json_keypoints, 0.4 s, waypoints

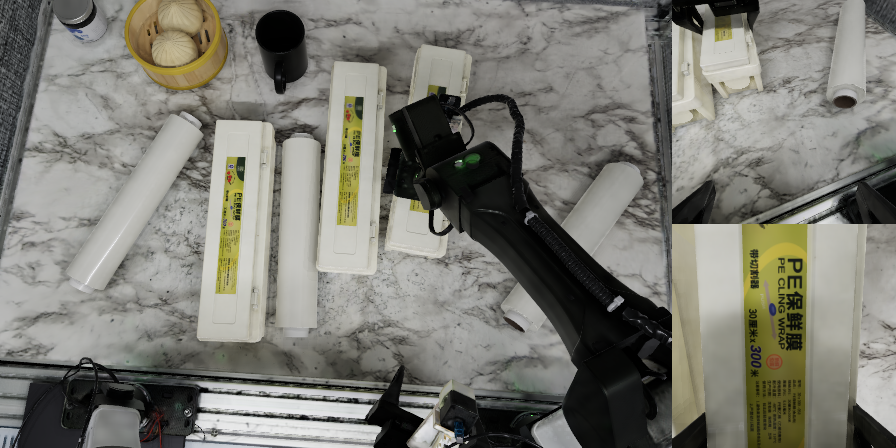R 377 -125 77, 33 -4 -94, -12 -99 0, 83. L 67 -133 132, 77 -27 -58, -35 -94 -2, 93. Camera 143 -1 780, 21 2 -98, 7 -100 0
{"right": {"points": [336.9, -119.9, 189.9, 383.0, -74.3, 76.6, 370.5, -176.2, 77.0]}, "left": {"points": [-25.4, -100.7, 201.7, 47.3, -185.9, 130.7, 86.3, -79.8, 133.3]}}

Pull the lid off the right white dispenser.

{"right": {"points": [265.5, -144.8, 204.2, 312.1, -105.3, 91.6, 301.2, -194.1, 91.5]}, "left": {"points": [-25.9, -101.6, 201.8, 47.1, -186.5, 130.6, 85.7, -80.3, 133.4]}}
